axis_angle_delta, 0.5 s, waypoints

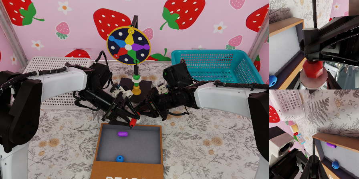R 343 -12 123, 13 80 -59, -33 -52 -79, 14. L 292 11 135, -33 -83 -45, 1 -48 88, 43. Camera -119 0 714, 69 1 -73, 1 -100 0

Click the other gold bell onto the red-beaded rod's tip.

right position: 0.0 0.0 0.0; rotation: -0.66 -0.12 -0.75 0.1; gripper: 0.0
left position: -0.6 4.4 1.4; rotation: 0.72 -0.52 -0.47 5.1; gripper: 4.4
